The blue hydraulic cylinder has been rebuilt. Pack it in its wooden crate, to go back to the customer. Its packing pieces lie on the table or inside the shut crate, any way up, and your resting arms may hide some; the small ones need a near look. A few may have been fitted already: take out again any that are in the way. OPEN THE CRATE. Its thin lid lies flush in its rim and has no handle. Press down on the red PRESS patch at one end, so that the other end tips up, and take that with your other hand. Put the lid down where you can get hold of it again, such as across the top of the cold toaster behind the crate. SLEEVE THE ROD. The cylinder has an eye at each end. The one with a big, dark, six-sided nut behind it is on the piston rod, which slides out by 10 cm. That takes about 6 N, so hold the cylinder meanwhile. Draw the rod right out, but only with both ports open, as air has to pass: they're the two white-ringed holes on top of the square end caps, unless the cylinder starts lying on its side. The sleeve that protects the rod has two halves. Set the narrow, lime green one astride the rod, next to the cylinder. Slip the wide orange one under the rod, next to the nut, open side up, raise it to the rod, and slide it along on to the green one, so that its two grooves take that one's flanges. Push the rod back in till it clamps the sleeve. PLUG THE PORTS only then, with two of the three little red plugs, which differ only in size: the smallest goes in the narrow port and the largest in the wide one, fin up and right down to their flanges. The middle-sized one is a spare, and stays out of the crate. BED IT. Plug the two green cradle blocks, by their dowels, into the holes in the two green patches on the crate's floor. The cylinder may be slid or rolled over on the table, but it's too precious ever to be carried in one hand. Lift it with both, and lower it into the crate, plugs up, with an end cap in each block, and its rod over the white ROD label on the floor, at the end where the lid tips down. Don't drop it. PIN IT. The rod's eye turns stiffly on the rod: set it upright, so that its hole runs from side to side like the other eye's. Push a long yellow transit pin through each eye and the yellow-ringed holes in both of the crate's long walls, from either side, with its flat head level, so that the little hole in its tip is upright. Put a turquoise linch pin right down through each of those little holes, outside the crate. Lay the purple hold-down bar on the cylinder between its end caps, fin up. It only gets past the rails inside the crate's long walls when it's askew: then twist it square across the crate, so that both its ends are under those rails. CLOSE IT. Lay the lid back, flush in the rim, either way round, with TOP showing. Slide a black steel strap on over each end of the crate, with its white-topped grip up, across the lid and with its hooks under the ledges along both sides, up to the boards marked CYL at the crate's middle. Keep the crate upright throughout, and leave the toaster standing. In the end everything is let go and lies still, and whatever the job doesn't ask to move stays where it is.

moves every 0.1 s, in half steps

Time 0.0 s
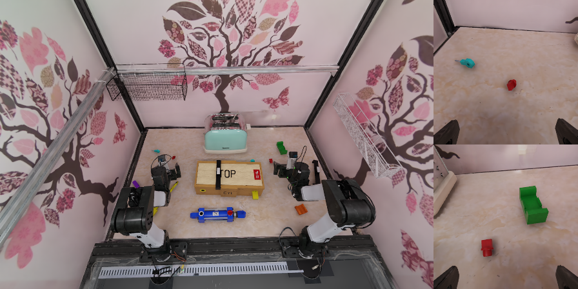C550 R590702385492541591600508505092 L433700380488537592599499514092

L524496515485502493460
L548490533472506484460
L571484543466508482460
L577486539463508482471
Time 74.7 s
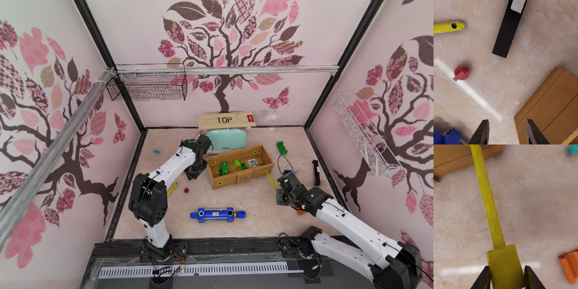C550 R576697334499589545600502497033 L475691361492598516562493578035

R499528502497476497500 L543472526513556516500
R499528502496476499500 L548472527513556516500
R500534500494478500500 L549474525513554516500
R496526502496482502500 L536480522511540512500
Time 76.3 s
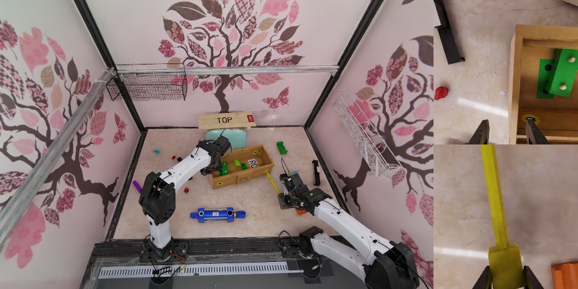C550 R580705332497593537598497517031 L490687364489595528594501534034

R489510507502498507500 L513486519510506498500
R489510507502498507500 L513486519510506498500
R491506508502498507500 L513486519510506498500
R492502506503498505500 L513486516508506499500
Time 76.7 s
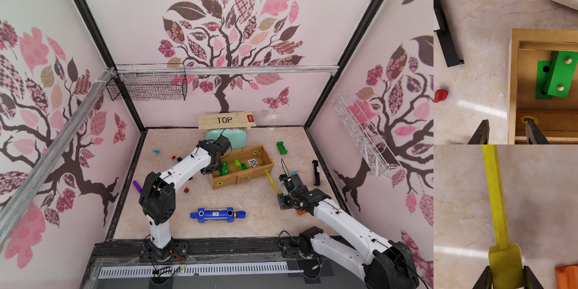C550 R580707332495593536598499518030 L491686365489595530594500533034

R494498508 L509490511506504500500
R495498506 L506496505
R496496505
R498496506
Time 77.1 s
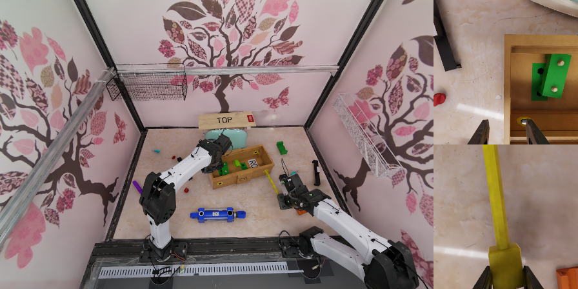C550 R579707333494593537598499518030 L492686366490594532595500531034

R498496506
R499496504
R499496502
R499498502
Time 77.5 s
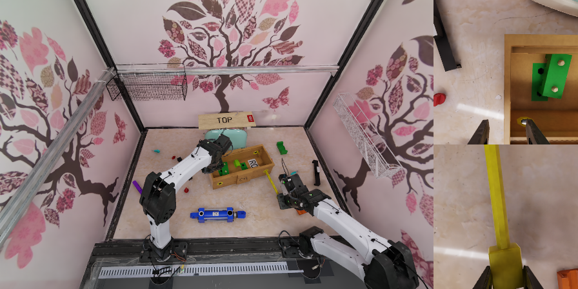C550 R579707333494593537598499518030 L492686366490594532595500531034

hold
L499520507500502500500
L498534514
L497544516500504500500
L494550510
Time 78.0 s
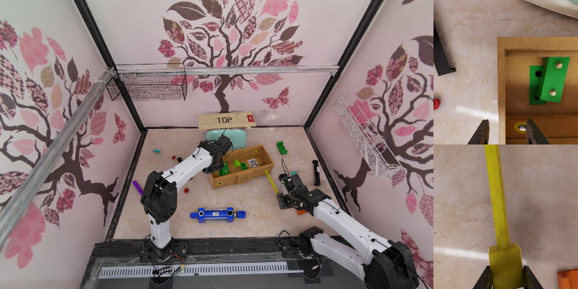C550 R579707333494592537598500518030 L493689367491594533596499529034

L489544509
L489532507
L489528507
L491528505
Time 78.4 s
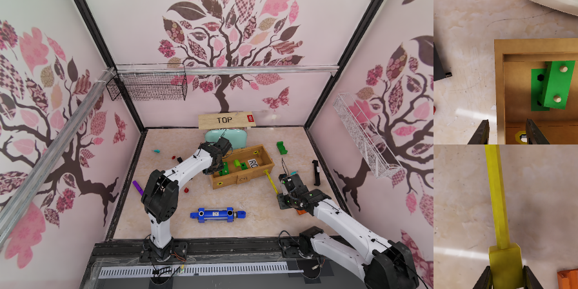C550 R579707333493592538598500518030 L493692369491594534596499529034

L489530504
L487532503
L489534501
L489534501
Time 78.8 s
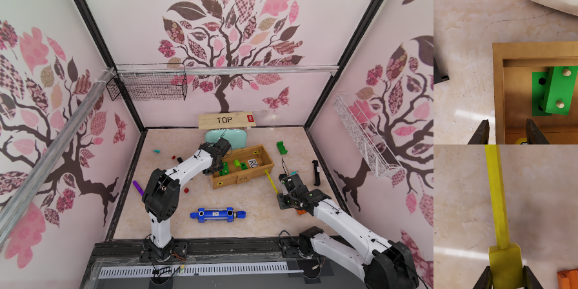C550 R579707333493592538598500518030 L492695370491593534596499528034

L490530499
L488522498
L490518497
L490516497
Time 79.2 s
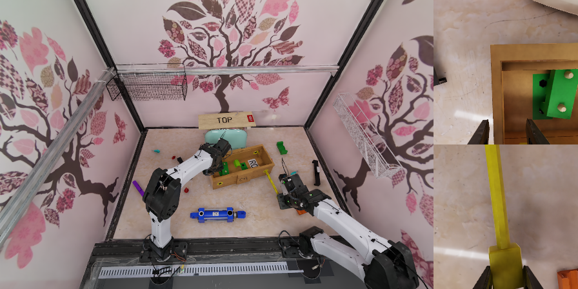C550 R579707333493592538598500518030 L492696371491593535596499528034

L490516494
L490516494
L490514494
L495508496
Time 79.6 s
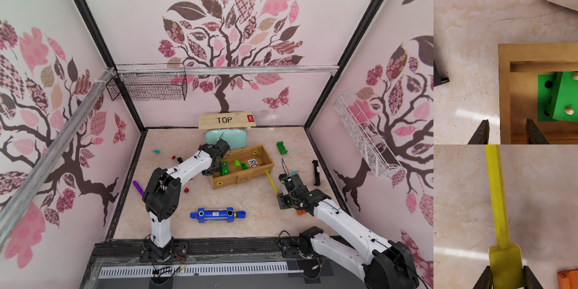C550 R579707333493592538598500518030 L491697370490594533596500529034

L500504497
L504502498
hold
R502498501500502500504 L501500498500500500466
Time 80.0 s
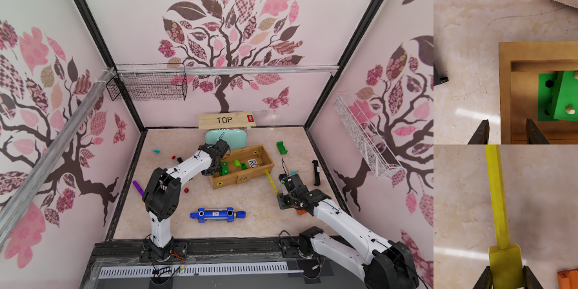C550 R579707333493592538598500518030 L491698370491594533596499529024

R502498501 L501500498500500500466
R502498501 L501500498500500500486
L503500500500500500493
L503500500500500500493
L503500500500500500492
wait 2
R503502490498496499500
R506504477498494499500
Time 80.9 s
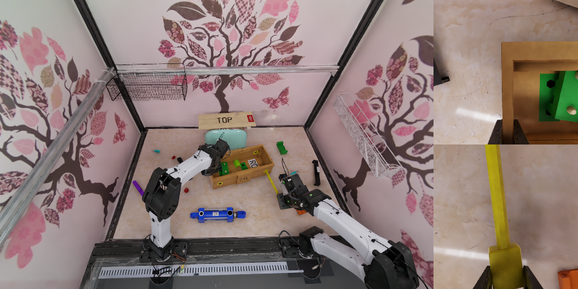C550 R579706333493592538598500518030 L491698370490594532596500529008

R507504470498492499500
R510508466497492497500
R511514465495492496500
R514518462493492496500
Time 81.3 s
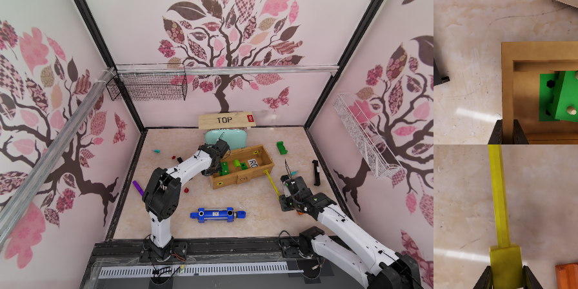C550 R579704331491591541598501519029 L491698370490594532596500529008

R512520461491492495500
R511520462491492495500
R508522465491490495500
R510522464491490495500
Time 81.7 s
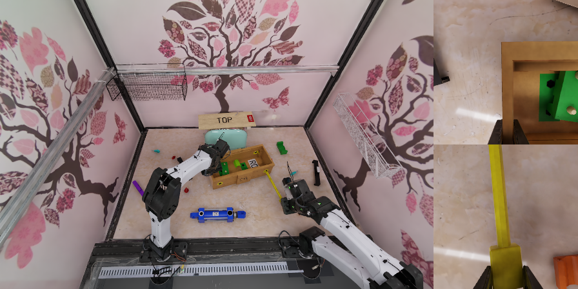C550 R581704328491591541598501520029 L491698370490594532596500529008

R510522464491490495500
R508522465491490495500
R506522471491490495500
R504520477491490495500
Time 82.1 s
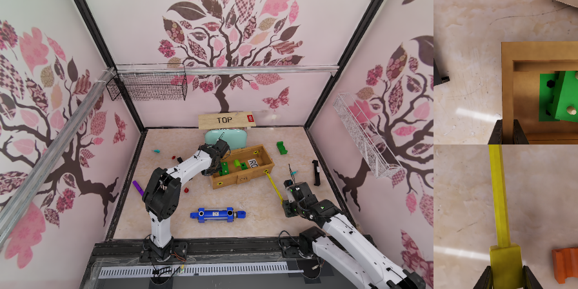C550 R582704325491591541598501521029 L491698370490594532596500529008

R501518483493490496500
R500518484493490496500
R499518486493490496500
R499518486493492496500
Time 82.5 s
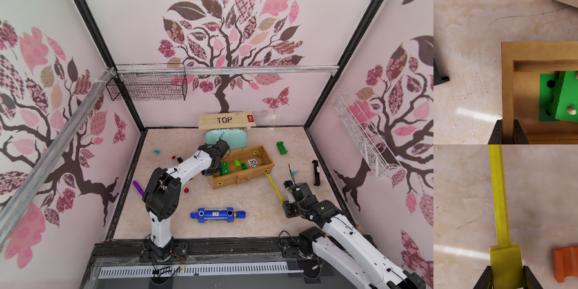C550 R582705324491591540598500522029 L491698370490594532596500530008

R499516486494492498500
R498510490496494499500
R498506496
hold
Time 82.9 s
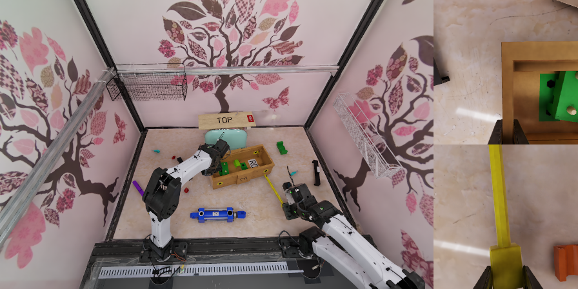C550 R582707323491592538597499525029 L491698370490594532596500530008

hold
hold
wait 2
R506494505500518500490
R514488509500534500490
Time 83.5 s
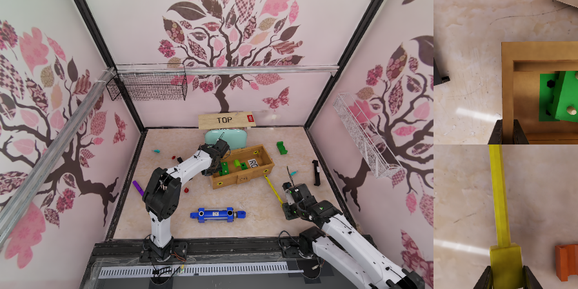C550 R582707323491592537597500523029 L491698370490594532596500530008

R518484515502548501490
R525476521503556500490
R527476552511556493490
R528480578519552487490
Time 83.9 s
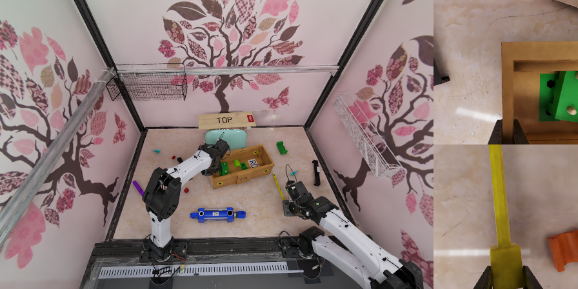C550 R585707325501594535600498501029 L491698370490594532596500530008

R526486581520542485490
R522492589523532482490
R521492588523524482490
R519492586521518481490
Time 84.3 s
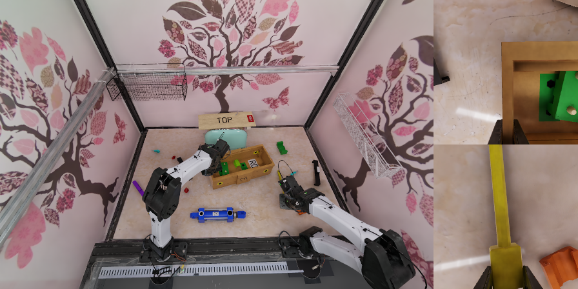C550 R587712333515593534599488489029 L491698370490594532596500530008

R518488572518514484490
R513492556517512489490
R512498544516510490490
R512502536514508493490
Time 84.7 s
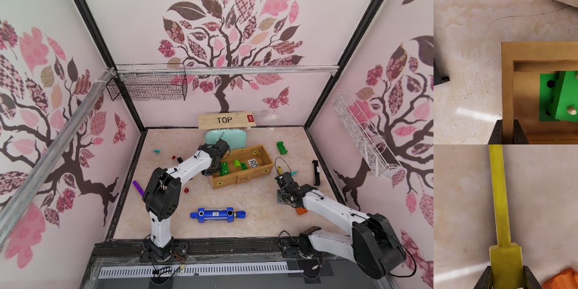C550 R587714339520591537598484486029 L491698370490594532596500530008

R512504529511508493490
R513504522509508492490
R514508514506508492490
R515510510506508492490
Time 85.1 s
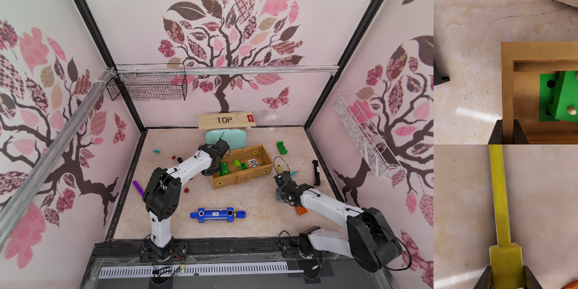C550 R587715342521590539598484485029 L491698370490594532596500530008

R513514506505506494490
R514510502504506495490
R513506500501506496490
R513504497500506494490
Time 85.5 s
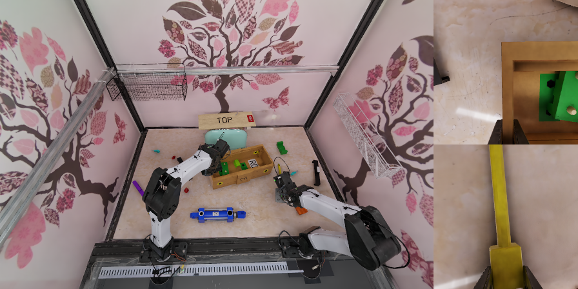C550 R587716343521589541597484484029 L491698370490594532596500530008

R513502497500506494490
R514502496500506494490
R514502496500506494490
R514502496500506494490
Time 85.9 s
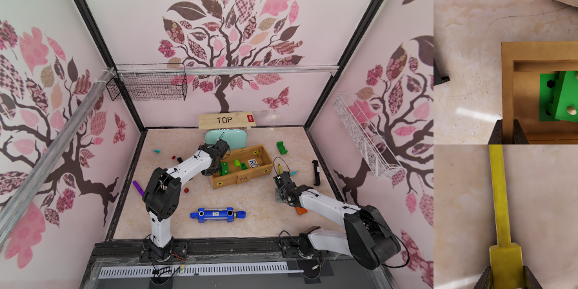C550 R588717343522589541597484484029 L491698370490594532596500530008

R511502496498504496490
R508502496
R507500495
R505500497
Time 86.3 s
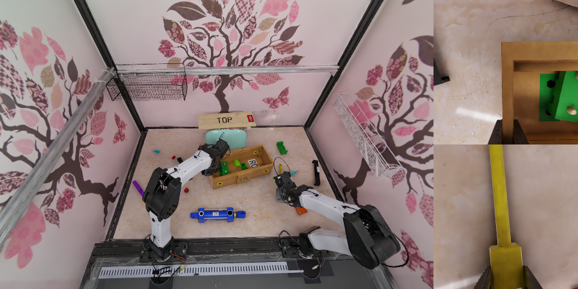C550 R589717343524588541597482482029 L491698370490594532596500530008

R503500497
hold
hold
hold
R500498500500500500518
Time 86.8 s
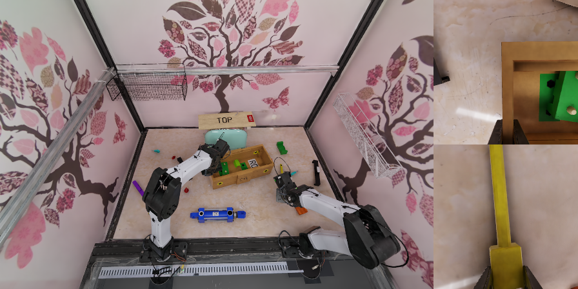C550 R589717343524588540597482482029 L491698370490594532596500530008

R500498500500500500518
R500484500500500500513
R500472500500500500500
R497452503499496502500
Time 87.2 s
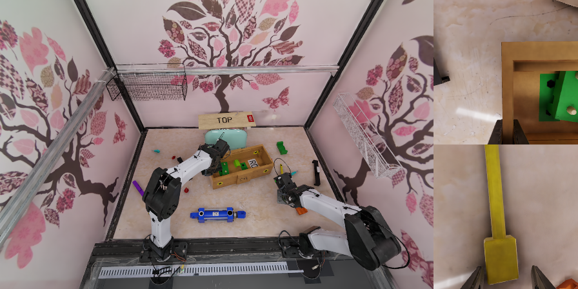C550 R590716341526589537596480482046 L491698370490594532596500530008

R493434512499494502500
R475414539499486507500
R458406559497478510500
R446408583496468515500
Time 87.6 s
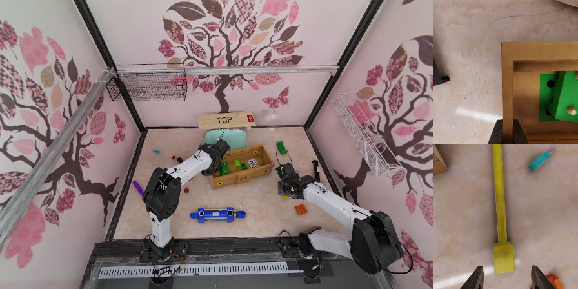C550 R587702348522589539597482486046 L491698370490594532596500530008

R439420595492462516500
R444440589492462516500
R446450580493464515500
R450456573497464513500
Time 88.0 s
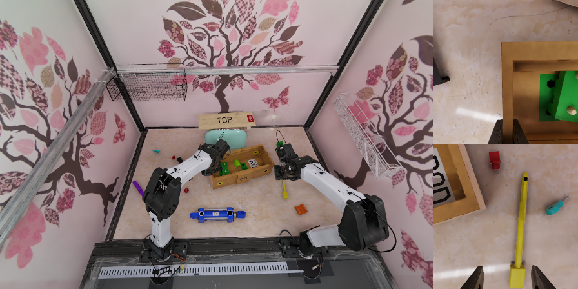C550 R581692362511592539599488500046 L491698370490594532596500530008

R460468550498472512500
R462472557503474513500
R463472566504472514500
R460468582507472514500
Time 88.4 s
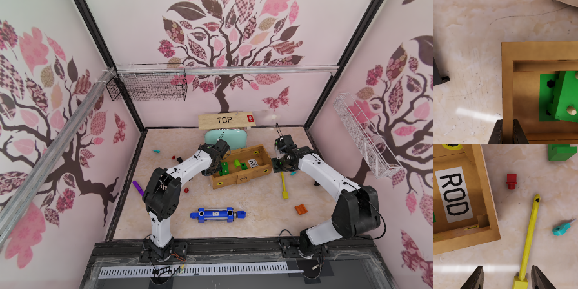C550 R578689371504592538599492510046 L491698370490594532596500530008

R463468576508474512500
R466478565508476512500
R468486557508478512500
R472490552507480511500
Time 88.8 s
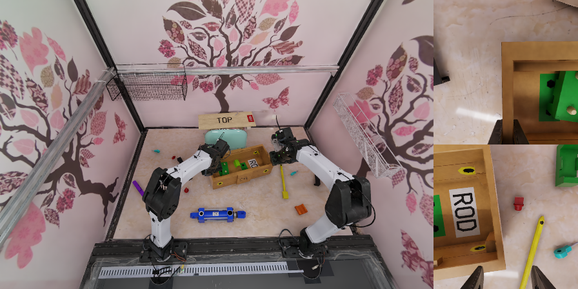C550 R575687379498592539598494518046 L491698370490594532596500530008

R472490552509482511500
R473484551509484511500
R474484546512484510500
R476484545511486509500
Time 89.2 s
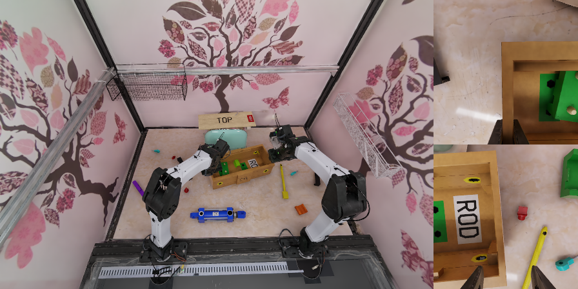C550 R574688382495592539597496523046 L491698370490594532596500530008

R478486542511486509500
R477486543511488509500
R478486542511488509500
R478484536511490509500
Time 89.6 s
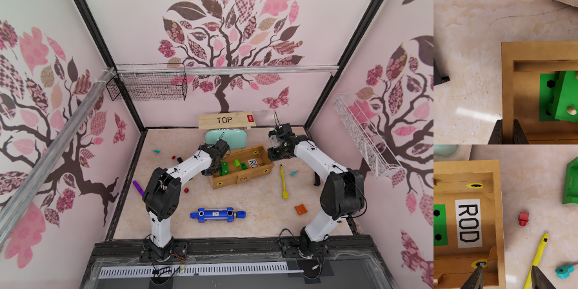C550 R574688385493592539597497526046 L491698370490594532596500530008

R479484532511492509500
R480484527509492508500
R483484527509494508500
R483484527509494508500
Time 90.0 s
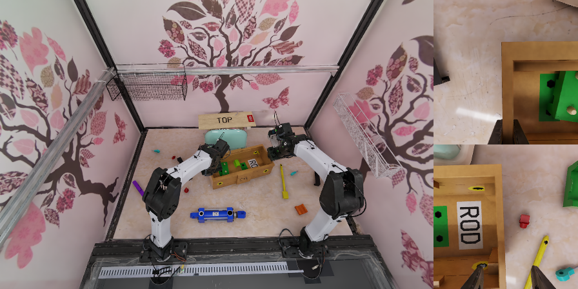C550 R573687386492592539596497526046 L491698370490594532596500530008

R482486524509494508500
R485490521508494506500
R490492515506496505500
R494496508
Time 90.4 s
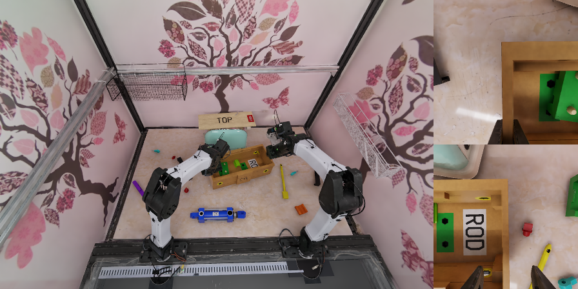C550 R572686388488590542596499529046 L491698370490594532596500530008

R497498503
hold
hold
hold
hold
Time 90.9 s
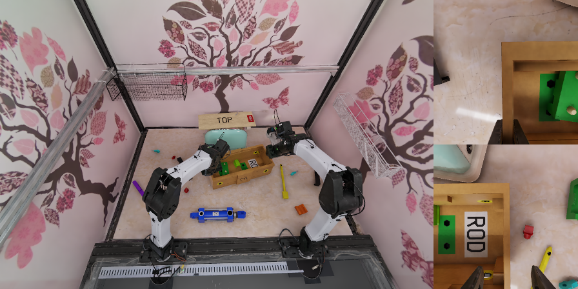C550 R571686389487589543596500529046 L491698370490594532596500530008

R498520506498500499488
R495534512498500499488
R496542515497500500493
R495544512
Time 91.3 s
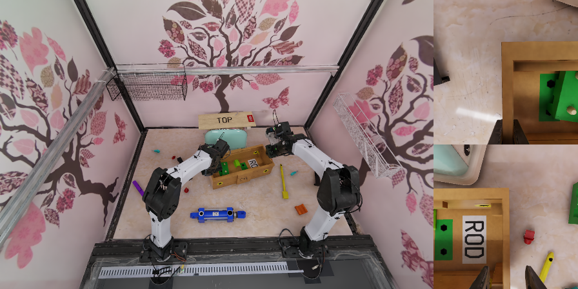C550 R570689391487589543596500529035 L491698370490594532596500530008

R496540507
R499532502
R497530500
R497530500
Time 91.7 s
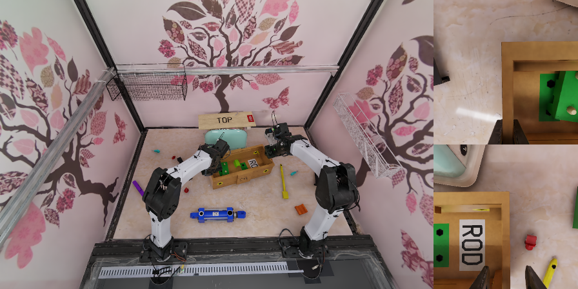C550 R570692393487589544596500529035 L491698370490594532596500530008

R497532500
R498534499
R497534497
R497534497
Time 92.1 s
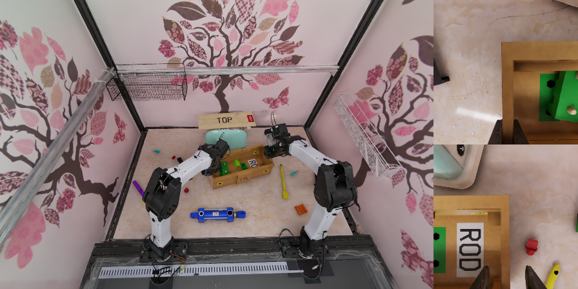C550 R570694394487589544596500529035 L491698370490594532596500530008

R498530496
R498524493
R499520492
R499518492
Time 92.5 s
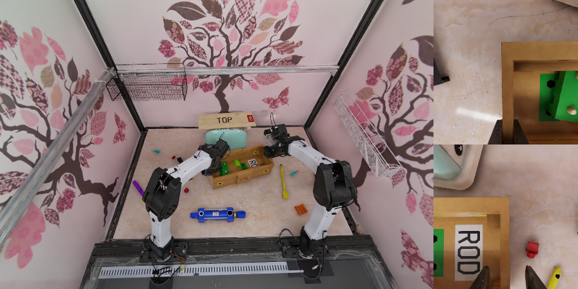C550 R570695395487589544596500529035 L491698370490594532596500530008

R501518490
R499518489
R499516492
R500512494
R498506496
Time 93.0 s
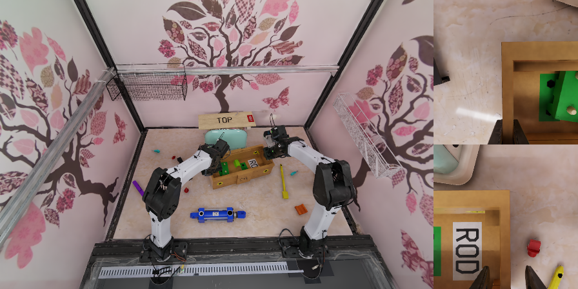C550 R570697394487590542596500529035 L491698370490594532596500530008

R498502496
hold
hold
R497496500
R497496500
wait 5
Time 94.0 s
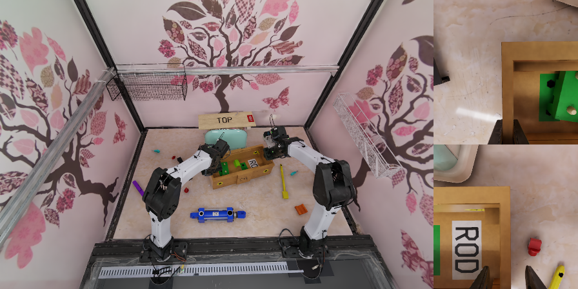C550 R570698394487590542596500529035 L491698370490594532596500530008

R502496501501500498466
R502496501501500498466
R502498501501500498486
R502498501501500498493
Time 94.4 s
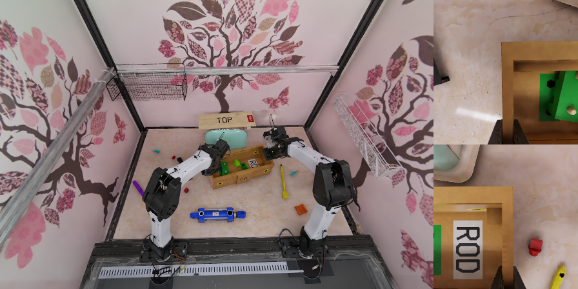C550 R570698394487590541596500530008 L491698370490594532596500530008

R502496501501500498493
R502498501501500498493
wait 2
R502490501 L500494500
R502482501 L498486499
R500474500 L498476499
R500464500 L498468499
R500460494500504500493 L495462496498502499492
R499458492499506502493 L492458494500504500492
R494454485502508501493 L490456494501508498492
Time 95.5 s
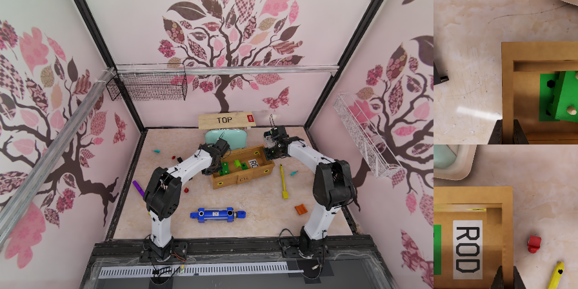C550 R570698393488591540596500529008 L491698370491595531596500529008

R491450479504512501493 L484452494503510500492
R486450467506516502493 L476452491503514500492
R479450456507518504493 L471452488506518500492
R473450448507520504493 L463454485506520500492
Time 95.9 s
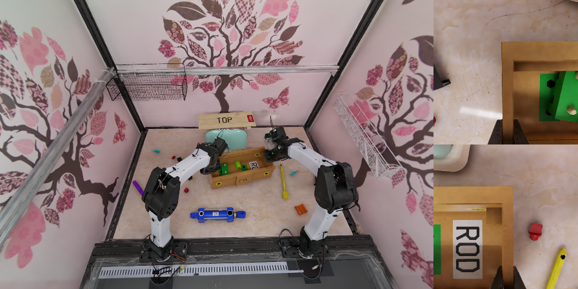C550 R570697388492592538598500522008 L490697370493595530597500522008

R467452446510520503493 L457454482507518501492
R464454446510520503493 L456454481507518501492
R466454448512520505493 L456454481508518499492
R467454449512518505493 L457454482508518499492
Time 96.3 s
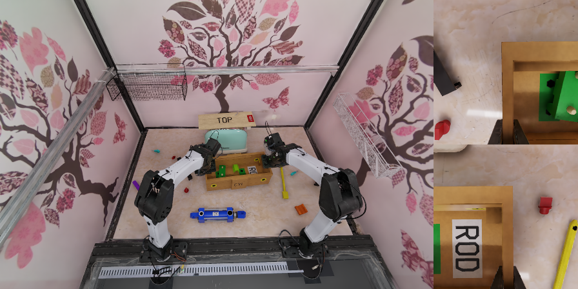C550 R567697379496593538599499514008 L485697369496595530599500514008

R466454450513518503493 L459454484510518501492
R467454452513518503493 L462454484510518501492
R468454455515518504493 L462454484510516501492
R468456457515516504493 L463456485510514501492
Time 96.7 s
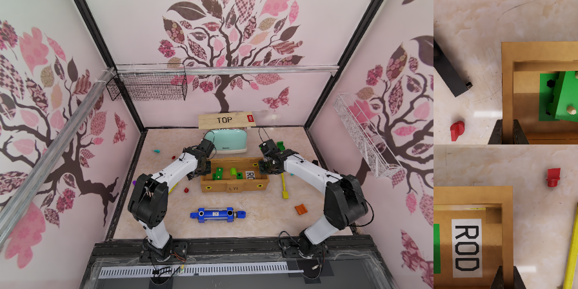C550 R562697368500593537600499503008 L480697367499596529600500504008

R470456462516516503493 L465458486511514499492
R472456471517512504493 L468460489510510498492
R473458480517508504493 L472462490510508498492
R478462492517504504493 L478466492508504499492
